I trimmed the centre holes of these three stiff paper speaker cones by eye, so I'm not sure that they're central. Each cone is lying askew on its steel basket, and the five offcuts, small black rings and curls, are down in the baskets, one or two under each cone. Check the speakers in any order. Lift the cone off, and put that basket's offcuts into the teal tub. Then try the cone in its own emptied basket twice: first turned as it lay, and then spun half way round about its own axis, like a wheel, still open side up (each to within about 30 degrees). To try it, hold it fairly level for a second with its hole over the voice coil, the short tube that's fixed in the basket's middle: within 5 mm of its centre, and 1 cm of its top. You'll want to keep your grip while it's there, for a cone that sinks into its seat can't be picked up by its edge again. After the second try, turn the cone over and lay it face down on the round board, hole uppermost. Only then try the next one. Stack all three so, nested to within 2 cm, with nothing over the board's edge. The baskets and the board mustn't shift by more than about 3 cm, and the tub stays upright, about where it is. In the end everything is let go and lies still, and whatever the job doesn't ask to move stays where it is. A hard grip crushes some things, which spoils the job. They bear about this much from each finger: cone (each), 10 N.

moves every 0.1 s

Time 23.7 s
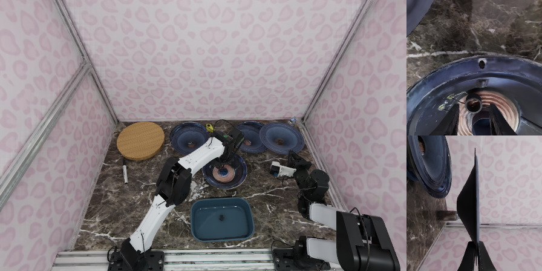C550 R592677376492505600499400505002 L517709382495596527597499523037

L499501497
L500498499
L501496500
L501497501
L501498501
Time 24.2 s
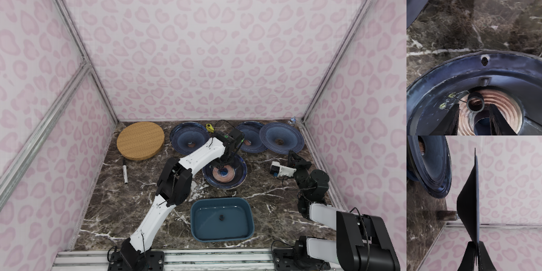C550 R592677376492505600499400505002 L516710381494596526597500523037

hold
hold
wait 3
L501505499
L503510498500501499500
L503515498
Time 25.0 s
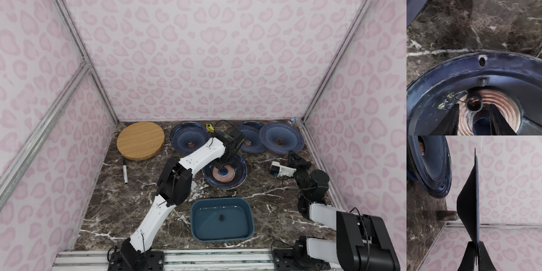C550 R592677376492505600499400505002 L517710381494596526597500522037

L502518497
L503511499
L503504501
L503500502
hold
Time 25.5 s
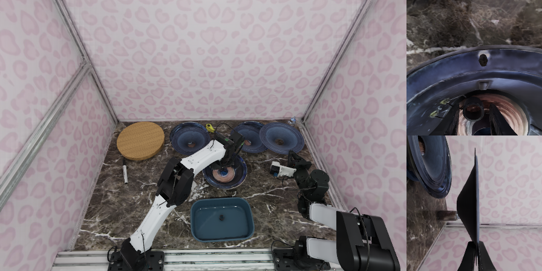C550 R592677376492505600499400505002 L517714381494596526598500522037

L501500500501501499481
L501500500501501499481
L501500499500501499489
L500499499
hold
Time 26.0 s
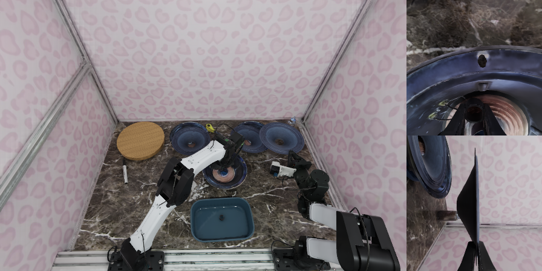C550 R592677376492505600499400505002 L517714381494596526598500522022

hold
L501477497500502498506
L502455494499504497500
L503439487499506496500
L504427482501508494500
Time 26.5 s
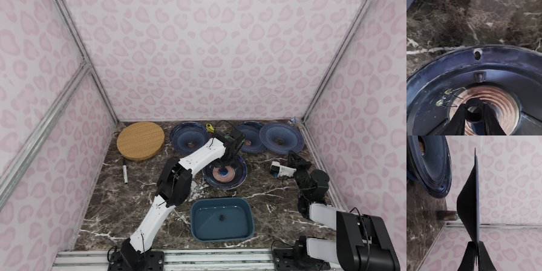C550 R592677376492505600499400505002 L518707380496596526598498519022

L501442466500508495500
L500459455500508495500
L499477455499507496500
L503487458500507495500
L506490463501506493500
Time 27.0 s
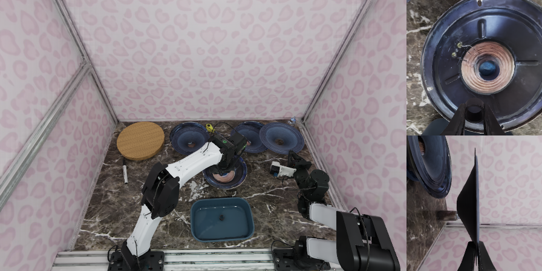C550 R592677376492505600499400505002 L516697363501597524599497510022

L506490461502506493500
L508487460503506491500
L510485461503505490500
L509487461502504490500
L509488461502504491500
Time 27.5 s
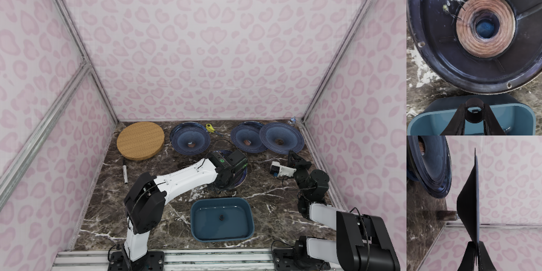C550 R592677376492505600499400505002 L516697344508597524600492499022

L508490460501503491500
L508490459501503492500
L507490459501503491500
L506491459502503492500
L505491461501503492500
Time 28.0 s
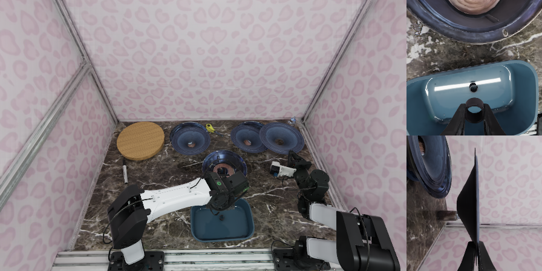C550 R592677376492505600499400505002 L517697326515596523599487490022

L506496462501503492500
L506503464501503492500
L505503474501501493500
L506512485501501493500
L508520493501500493500
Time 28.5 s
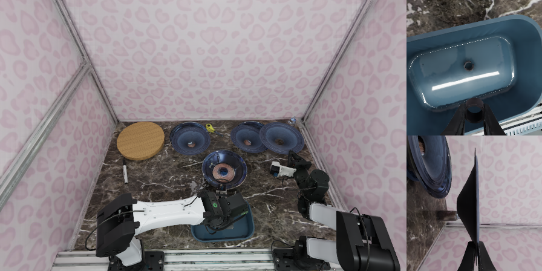C550 R592677376492505600499400505002 L516702313520596522597483484022

L508518496501500494500
L510517499501500493500
L513515503501500493500
L510519504500500494500
L509518504500500496500
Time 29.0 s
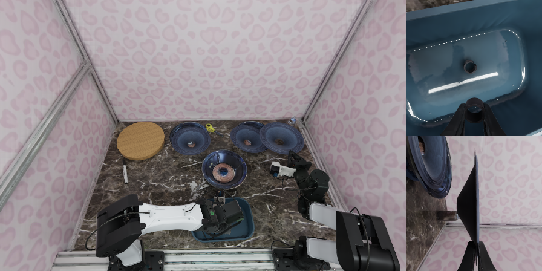C550 R592677376492505600499400505002 L516711312524595522596480483022

L509512504500500497500
L508510503
L507508503
L505511502
L504511502
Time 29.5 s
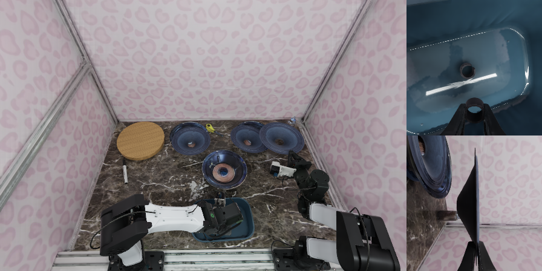C550 R592677376492505600499400505002 L517715312526594523596478483022

L504511502
L504510502
L504510502
L503507502
L503504502
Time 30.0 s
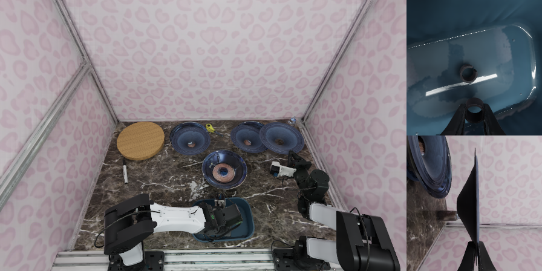C550 R592677376492505600499400505002 L518718312526594523596478483022

L503502502
L503502502
L502503501
L502502501
L502500501
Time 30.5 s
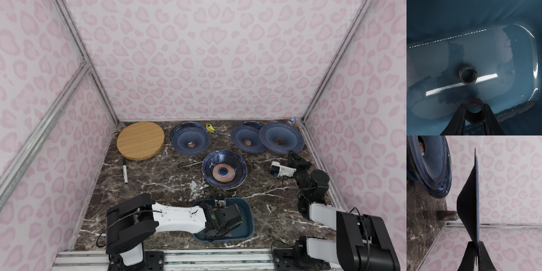C550 R592677376492505600499400505002 L518719312525594522596478483022

L502499501
L502498501
L502498501
L502498501
L502498501
L502498501
L502498501
L502499501
hold
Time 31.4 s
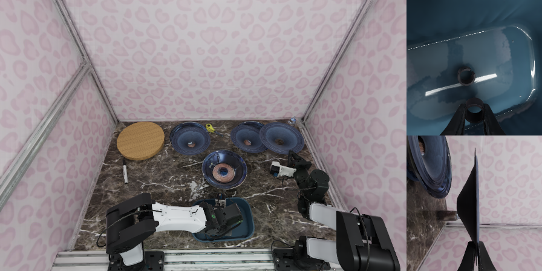C550 R592677376492505600499400505002 L518719312526594522596477483022

hold
hold
hold
L500500500500500500516
L500500500500500500516
L500500500500500500510
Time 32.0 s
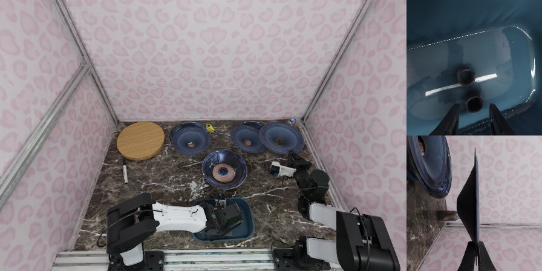C550 R592677376492505600499400505002 L518719312526594522596477483037

hold
hold
hold
L500478499501502500500
L500457498502504500500
L498439500503505500500
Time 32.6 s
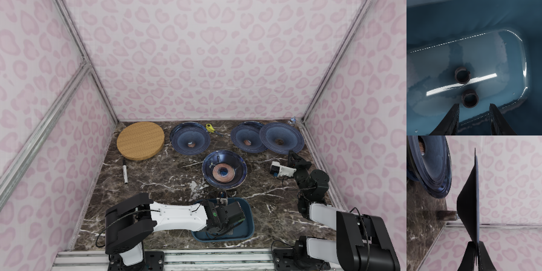C550 R592677376492505600499400505002 L520713313527594523596477481037

L494429502504505501500
L487436510505507503500
L481446517505510506500
L475459532508513509500
L474463543510517509500
